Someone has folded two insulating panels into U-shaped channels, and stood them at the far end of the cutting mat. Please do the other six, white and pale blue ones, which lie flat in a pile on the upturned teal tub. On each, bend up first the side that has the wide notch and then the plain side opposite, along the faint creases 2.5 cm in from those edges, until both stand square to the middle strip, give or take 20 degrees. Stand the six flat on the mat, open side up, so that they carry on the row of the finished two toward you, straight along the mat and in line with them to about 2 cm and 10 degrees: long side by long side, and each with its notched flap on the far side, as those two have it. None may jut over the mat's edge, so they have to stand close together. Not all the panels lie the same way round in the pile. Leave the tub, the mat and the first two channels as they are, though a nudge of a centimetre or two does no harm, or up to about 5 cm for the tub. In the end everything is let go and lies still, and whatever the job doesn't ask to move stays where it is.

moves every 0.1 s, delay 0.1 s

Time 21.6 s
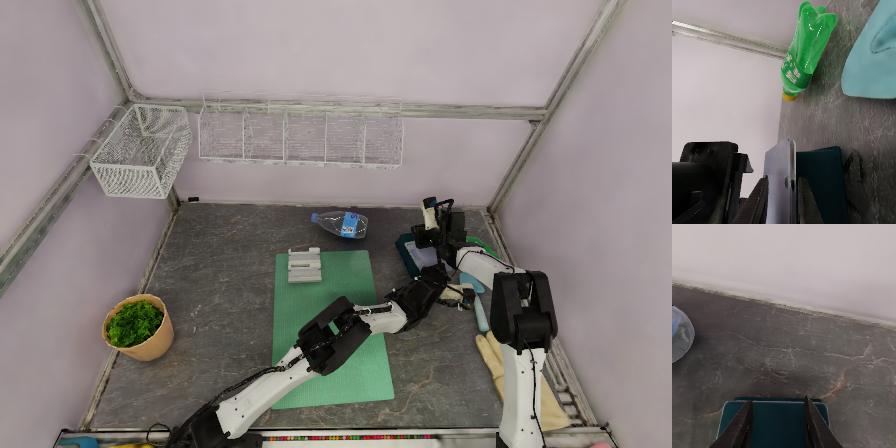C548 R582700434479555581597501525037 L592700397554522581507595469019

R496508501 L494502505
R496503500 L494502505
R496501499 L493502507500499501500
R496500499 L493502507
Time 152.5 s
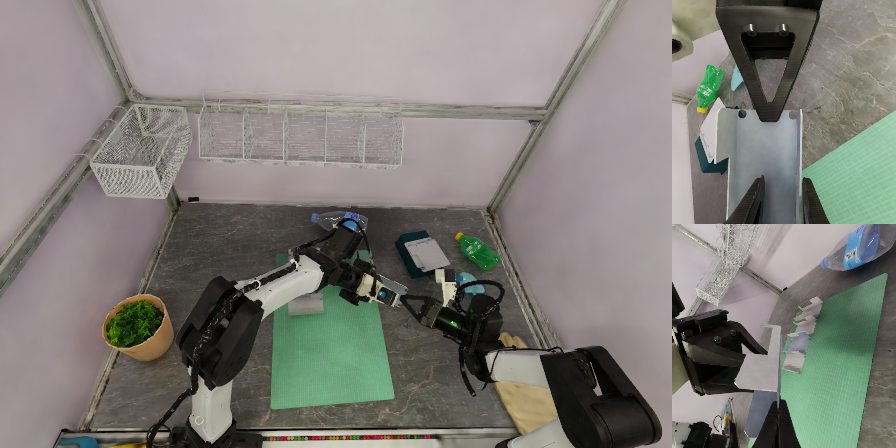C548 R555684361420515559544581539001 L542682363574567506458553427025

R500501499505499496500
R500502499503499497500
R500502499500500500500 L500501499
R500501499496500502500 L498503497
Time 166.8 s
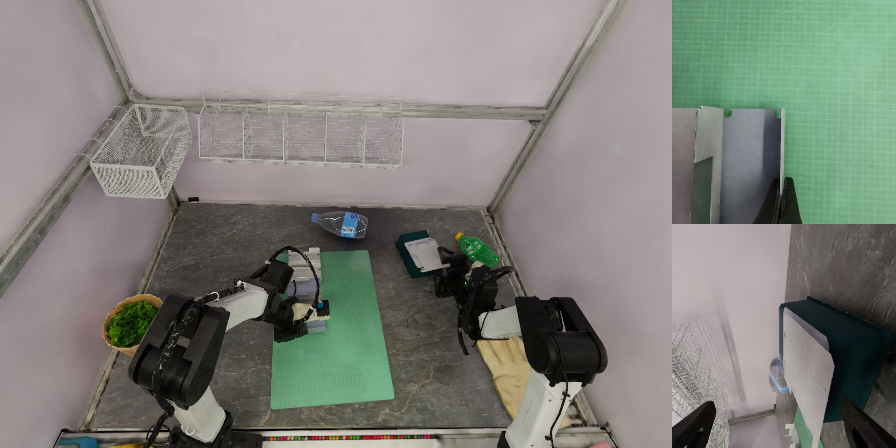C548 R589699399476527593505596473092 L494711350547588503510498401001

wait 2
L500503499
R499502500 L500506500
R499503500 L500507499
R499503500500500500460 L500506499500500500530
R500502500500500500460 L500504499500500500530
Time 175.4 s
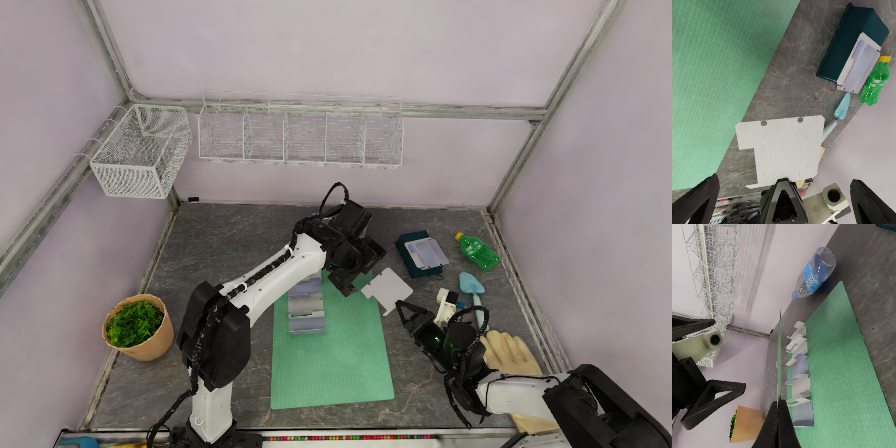C548 R552685357448517584524597495001 L532671368554582520565445553092

R499500500461510559500 L510516503
R500500500470507544500 L511518504
R500500500481505529500 L510518504
R500500500489503516500 L508516503
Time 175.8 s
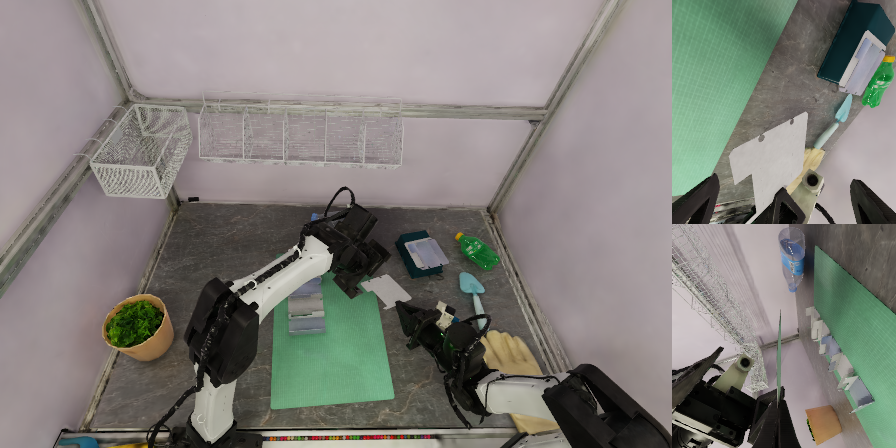C548 R551685356447517583478592467001 L536676369553582520564445553092

R500500500494501509500 L507513503
R500500500496501506500 L506511502
R500500500497501504500 L506511502
R500500500498500503500 L506509502
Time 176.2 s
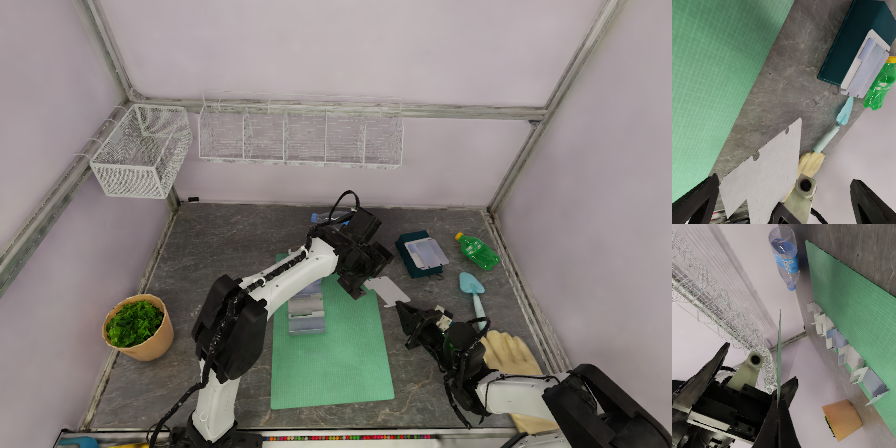C548 R550685356447517583471588463001 L538679370553582520564445554092

L506507503
L506503502
R500500500502499497500 L504501502
R500500500504499493500 L502500501
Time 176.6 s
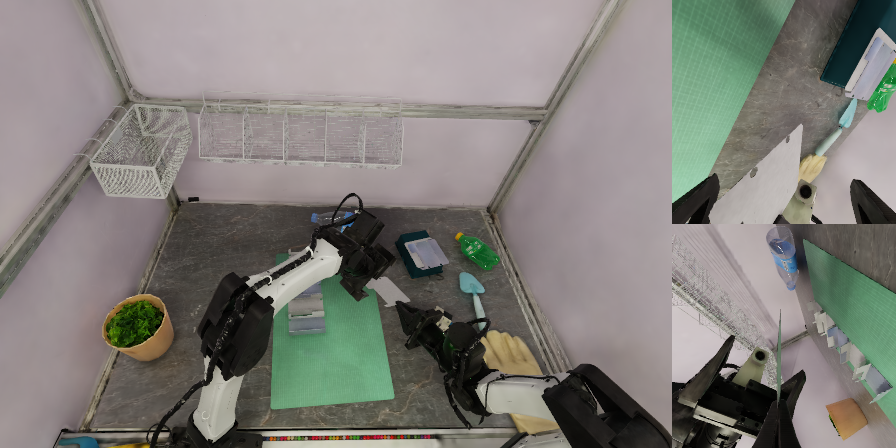C548 R550685356447517583469587462001 L539681371553582520564446554092

R500500500515496478500 L501500500500500500475
R500500500524494463500 L500500500500500500475
R500500500532492452500 L500500500500500500486
R499501500535490446500
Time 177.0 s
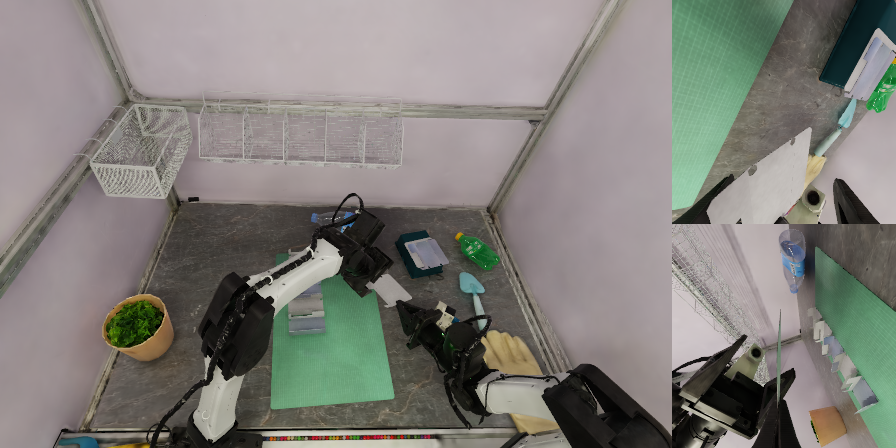C548 R551685357448517584493597477001 L539681371553582520564446554068

R499501499537490443500
R499501499538489442500
R499501500528492457500
R499501499517494472500
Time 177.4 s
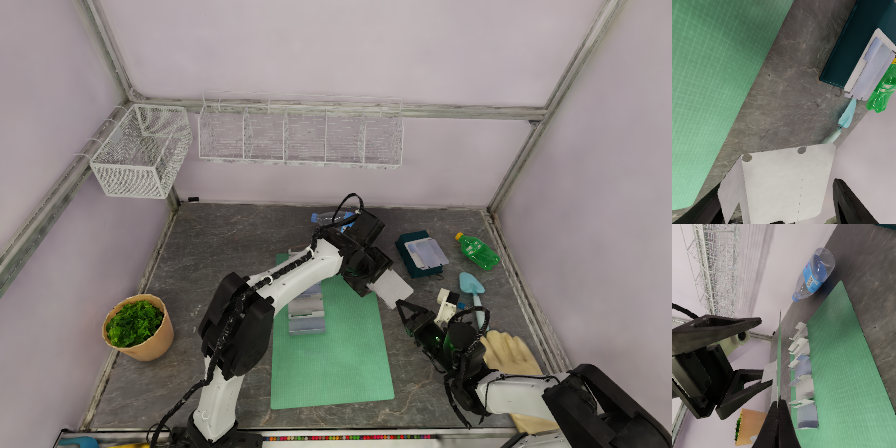C548 R552684357449515585543590509001 L539681371553582520564446554068

R499501500509497485500
R499502500505498491500
R499501500503498494500
R499502499501498496500
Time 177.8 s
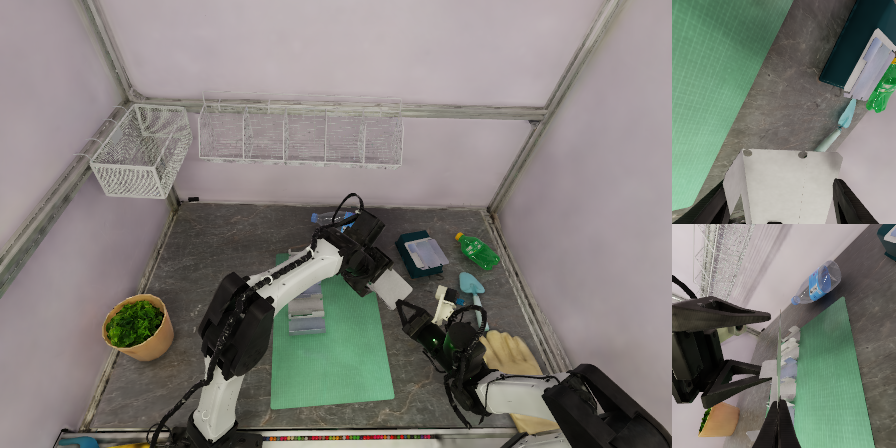C548 R553684357449515585552584517001 L540681371553582520564446554068

hold
hold
hold
hold
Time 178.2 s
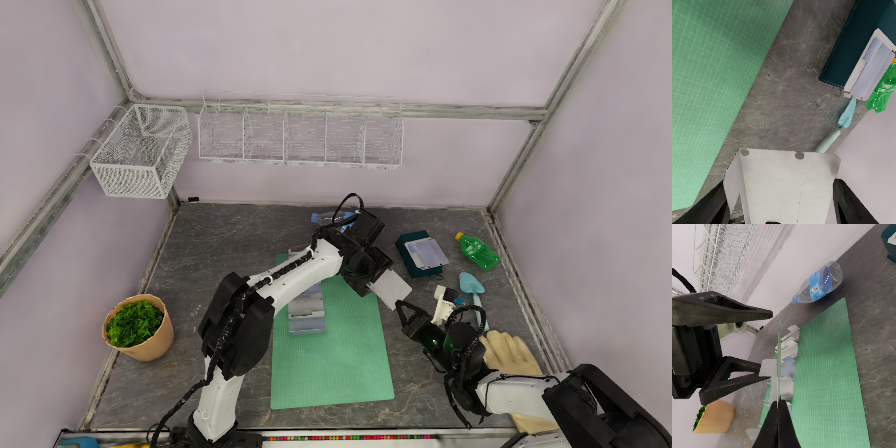C548 R552684357448516584554582518001 L540681371553582520564446554068

hold
hold
hold
R500498501
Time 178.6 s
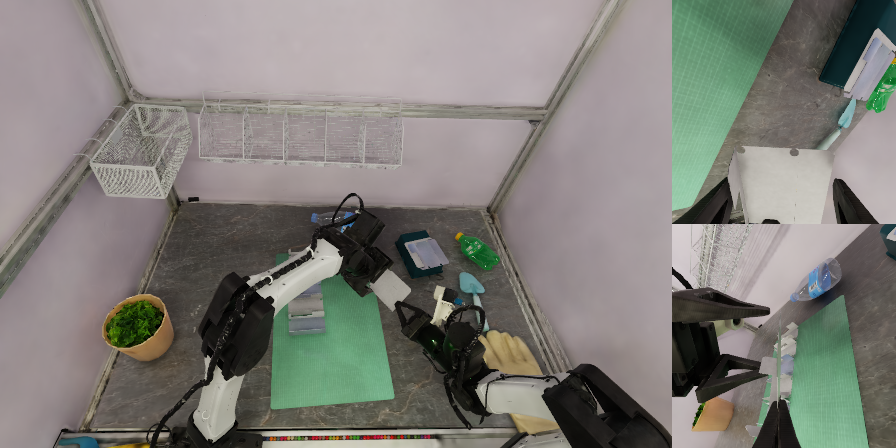C548 R552685357448517584554582517001 L540681371553582520564446554068

R500497501
R500496501
R500496501
R500496501
R500496501502500500500 L500500500500500500525
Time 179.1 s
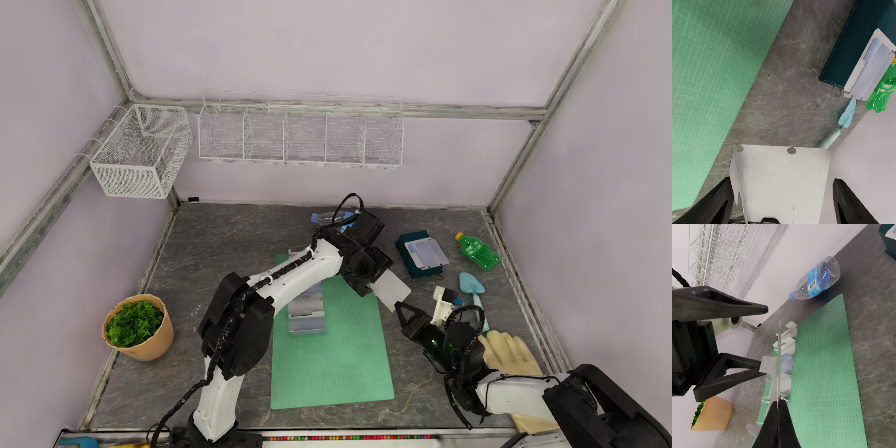C548 R552685357448517583555582517001 L540681371553582520564446554068

R499496501 L500501499500500500525
R499497501508499490500 L500501499500500500514
R500497501514497481500 L500500500
R500497501526494464500
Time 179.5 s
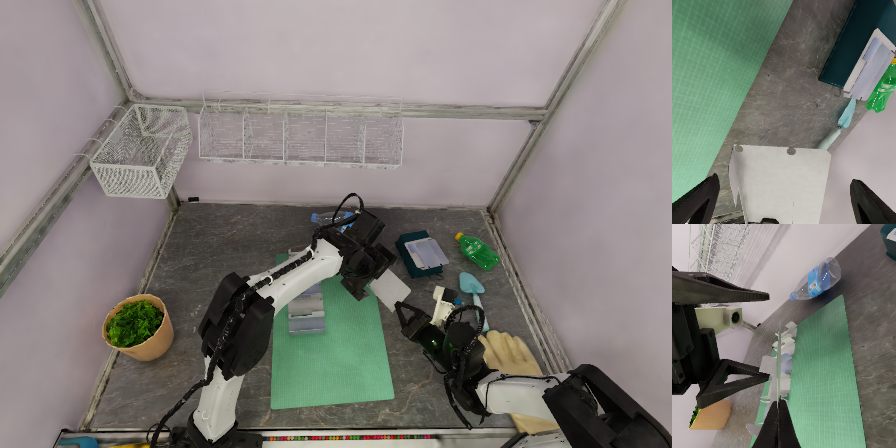C548 R552685357448517583559578521001 L540681371553582520564445554092

R501497501535492451500
R500497501542490441500
R500497501545489435500
R500497501536491448500
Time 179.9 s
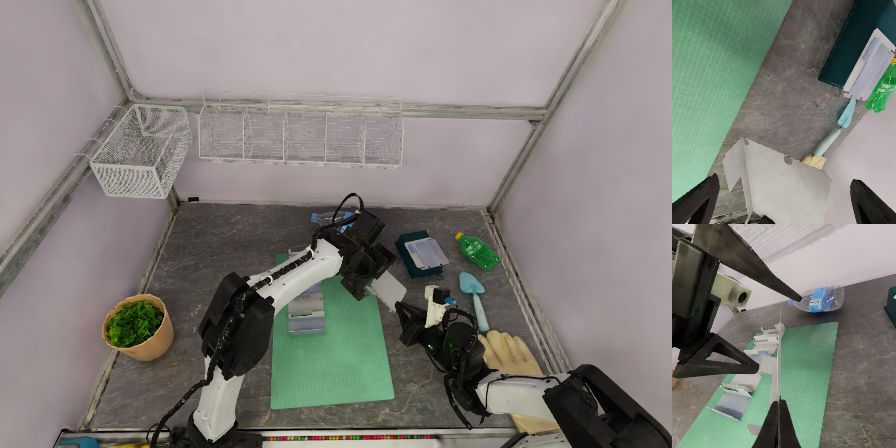C548 R553684357447516583583530547001 L540681371553582520564445554092

R500497501527494463500
R501497502517497477500
R500498502511498486500
R501497502507499492500 L503500495500500500460
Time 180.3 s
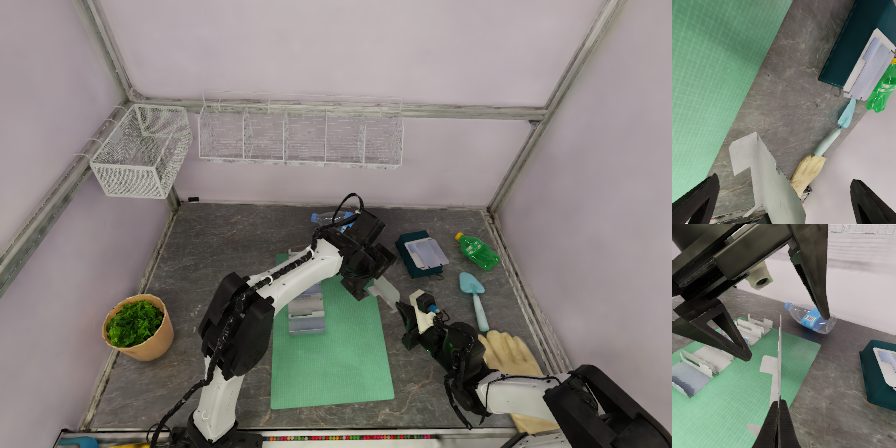C548 R553683358447515583584494555001 L540681371553582520564445554092

R500497502504500496500 L506499491500500500460
R500498501503500498500 L508498489500500500477
R500497501 L505498492
R501498501 L503498494
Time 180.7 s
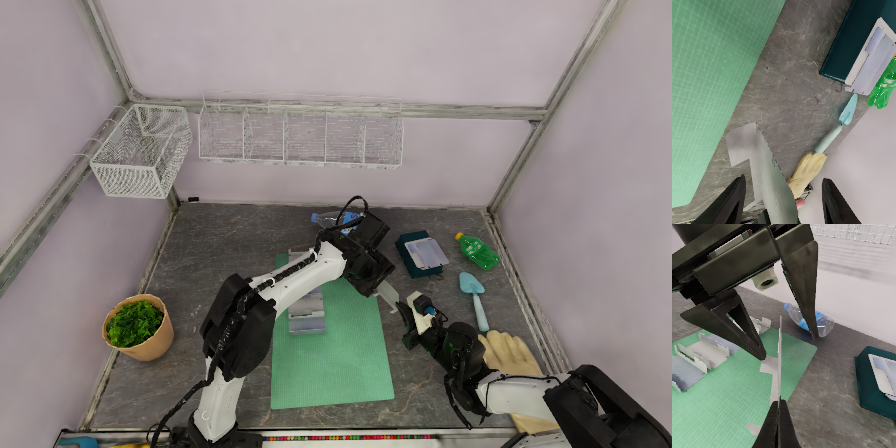C548 R552683358447515583583489555001 L543681368553582519565446553052

R500498501 L502497495
R500498501 L503497493
L504496492
L504495492
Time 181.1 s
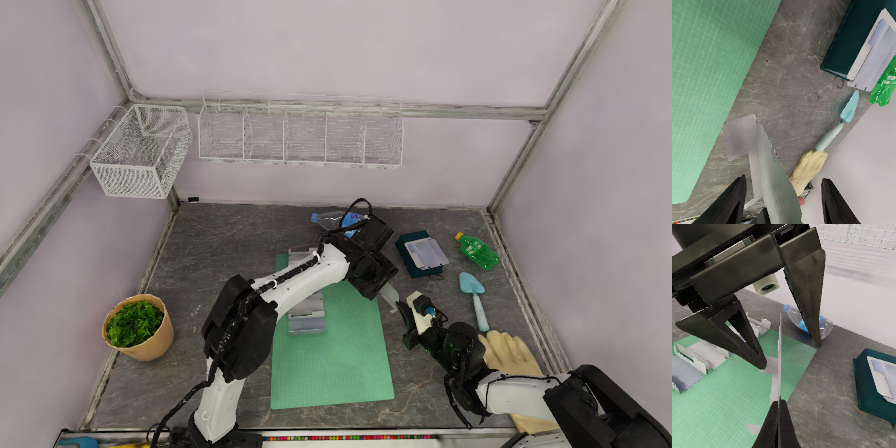C548 R552682358447514583583488555001 L544681366553583519565446554052

L501495495
L499495497
R500502500 L498495498
R500503500 L497495499
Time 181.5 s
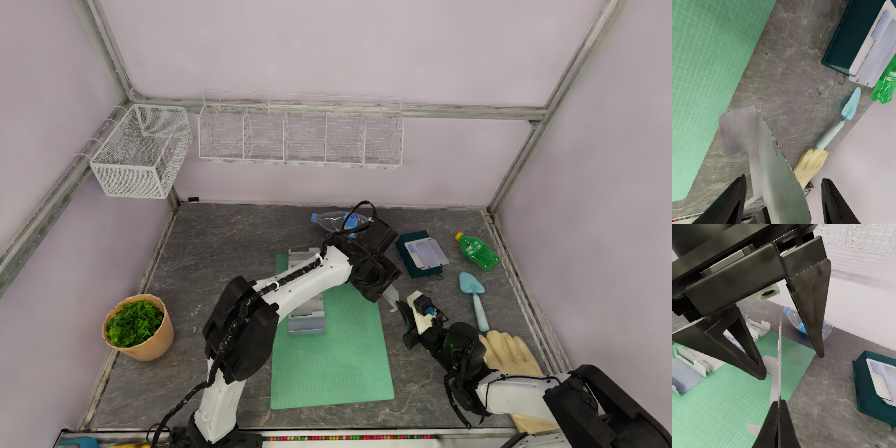C548 R552681358447513583583488555001 L545681365553583519565446554052

R500502500 L497495499
R501502501 L498495498
L498495499
L499496499
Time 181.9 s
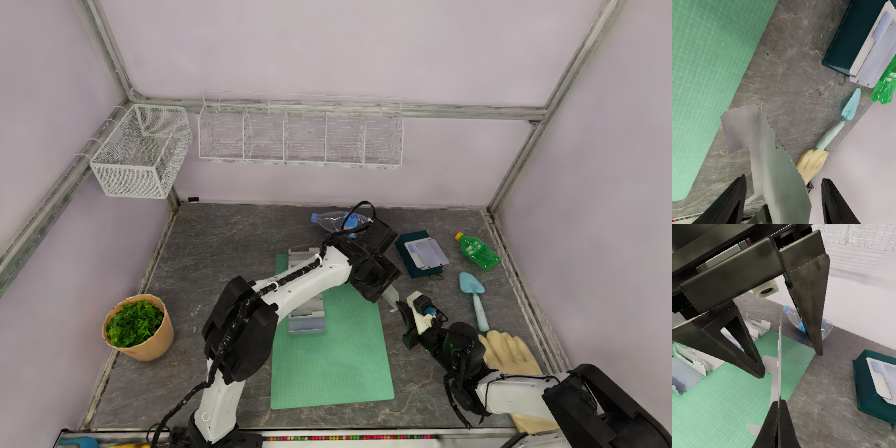C548 R552682358447514584583488555001 L544680365553583519565446554052

L499498500
hold
hold
hold
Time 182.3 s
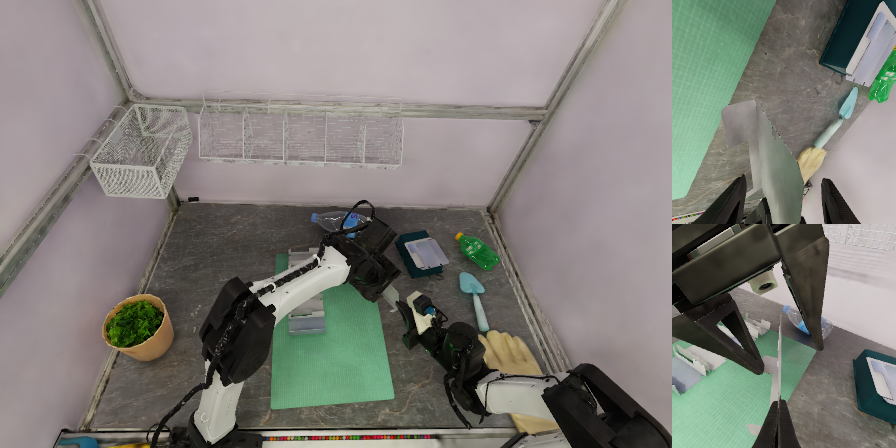C548 R552682358447514584583488555001 L544680365553582520564445554052

hold
L500501500500500500471
R500500499500500499500 L500500500500500500471
R500500499497501504500 L500500500500500500485
R500501500494501509500
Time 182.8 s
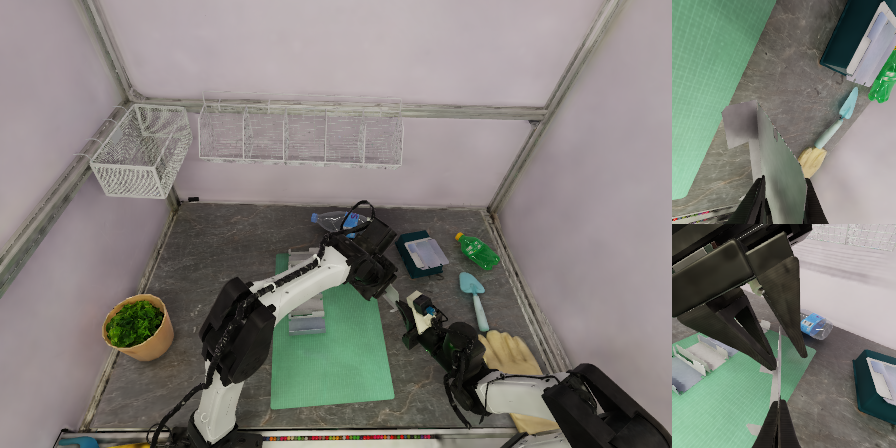C548 R552682358447514584583488555001 L544680365553582520564445554023

R500501500483504525500
R500500500473507540500
R499499499465508552500
R500499500461510558500
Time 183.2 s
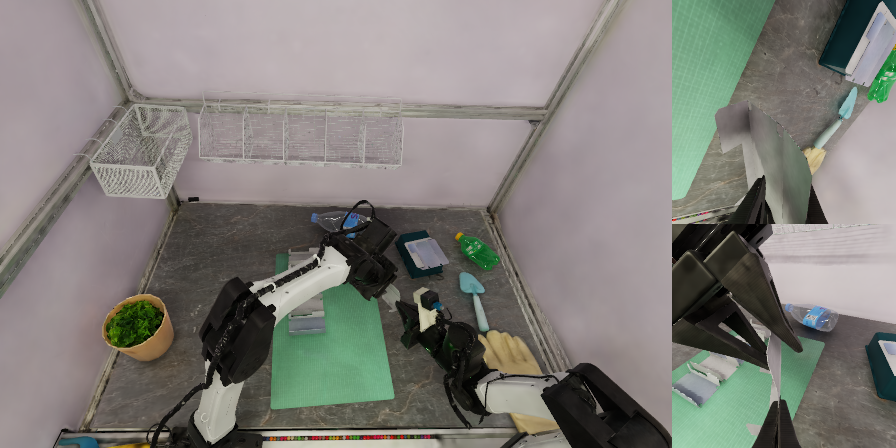C548 R553683358447514584584523549001 L544680365554582520564445554023

R501500500460510560500
R500500499459510561500
R501500500469508546500
R501500499480505530500
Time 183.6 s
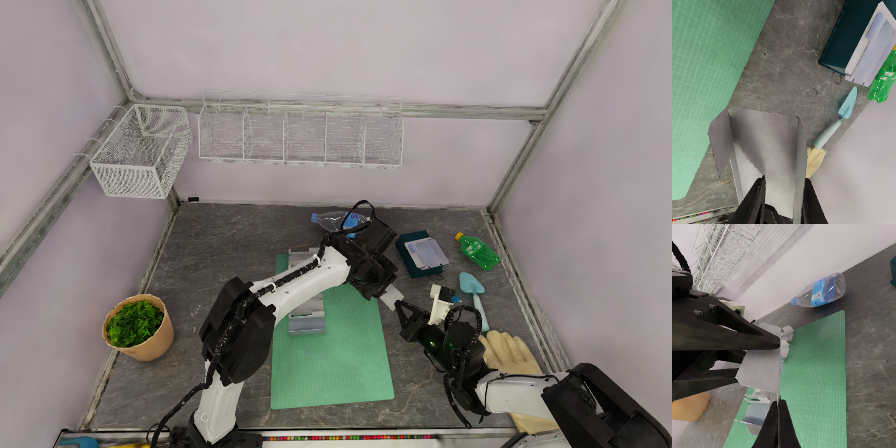C548 R552684357448516584559578522001 L544680365554582520564445554023

R501500500489503516500
R501500499494502509500
R500500499496501505500
R501500499498501503500
